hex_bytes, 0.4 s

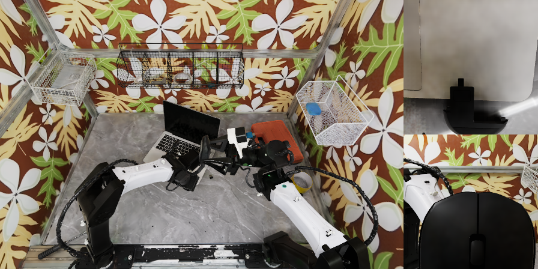R 16 500 332, -99 -13 3, 3 0 100, 56. L -63 838 400, 10 96 25, 92 1 -39, 64. Camera 885, 0 78 62, 100 0 0

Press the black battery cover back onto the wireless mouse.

800800800800800800D707DD7FC8787FF7B980D527
